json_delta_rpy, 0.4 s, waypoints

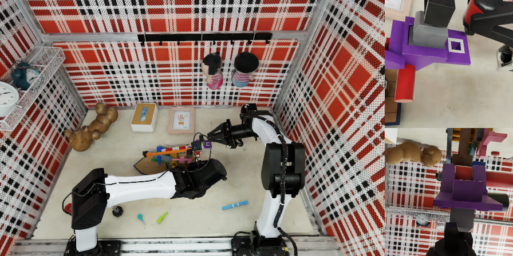R 374 -143 212, 4 94 -33, -99 0 -12, 21. L 279 -120 174, 81 -22 -54, -4 -95 32, 43. Camera -133 -64 879, 64 0 -77, -1 -100 -1

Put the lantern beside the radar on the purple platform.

{"right": {"position": {"x": -7.2, "y": 4.1, "z": 4.8}, "rotation": {"roll": 2.1, "pitch": 1.8, "yaw": 0.7}, "grip": 0.00}, "left": {"rotation": {"roll": 0.0, "pitch": 0.1, "yaw": 0.0}}}
